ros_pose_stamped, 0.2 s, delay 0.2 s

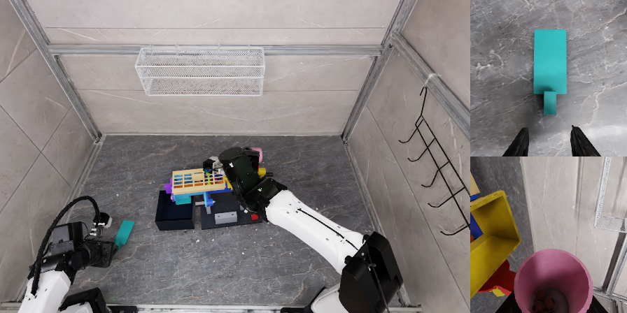R 387 -105 275, 91 -6 -40, 40 -6 92, 51. L 189 327 57, 50 -6 -86, -12 -99 0, 40. Camera -115 -77 873, 65 1 -76, 1 -100 0
right_pose: {position: {x: 0.3866, y: -0.1053, z: 0.2753}, orientation: {x: 0.621, y: 0.561, z: 0.382, w: 0.392}}
right_gripper: {position: 0.0511}
left_pose: {position: {x: 0.1885, y: 0.3271, z: 0.0569}, orientation: {x: 0.963, y: -0.057, z: 0.263, w: 0.014}}
left_gripper: {position: 0.0396}

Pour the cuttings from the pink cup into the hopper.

right_pose: {position: {x: 0.3906, y: -0.1038, z: 0.2615}, orientation: {x: 0.589, y: 0.583, z: 0.332, w: 0.451}}
right_gripper: {position: 0.0456}
left_pose: {position: {x: 0.1885, y: 0.3273, z: 0.0568}, orientation: {x: 0.963, y: -0.057, z: 0.263, w: 0.013}}
left_gripper: {position: 0.0399}
